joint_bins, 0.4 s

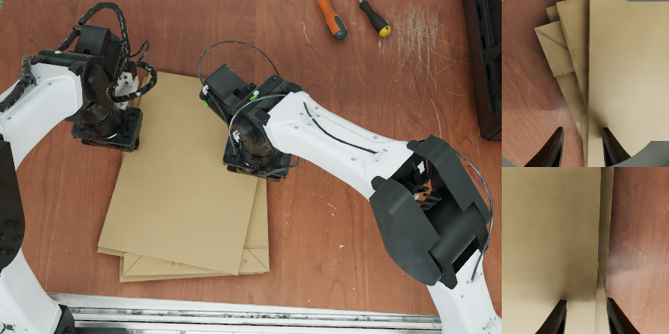R joints 47 126 98 -59 -2 57, 296 14 42, 2 7 -100, -19 -98 -7, 40. L joints -8 110 73 -52 2 2, 342 245 39, 2 -5 -100, -17 -98 4, 40. Camera -1 -1 878, 34 3 -94, 2 -100 -2

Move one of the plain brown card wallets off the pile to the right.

128 132 135 127 128 128 110 126 129 131 126 130 125 109
